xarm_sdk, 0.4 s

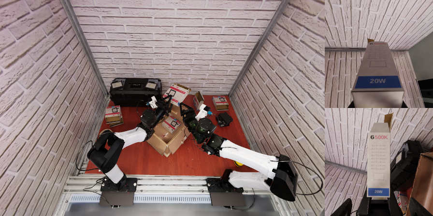R 315 -50 341, 93 37 1, 13 -29 -95, 71. L 390 13 334, 75 -61 27, -12 28 95, 37. Camera -128 71 893, 63 -1 -78, 0 -100 2
right.set_servo_cartesian([314.7, -49.6, 341.4, -89.2, -18.7, -68.3])
right.set_gripper_position(653)
left.set_servo_cartesian([390.1, 12.8, 334.4, 74.0, 7.8, 48.5])
left.set_gripper_position(343)

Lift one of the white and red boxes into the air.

right.set_servo_cartesian([314.7, -49.6, 341.6, -89.1, -18.7, -68.4])
right.set_gripper_position(650)
left.set_servo_cartesian([391.3, 12.4, 331.1, 74.9, 7.6, 48.8])
left.set_gripper_position(328)
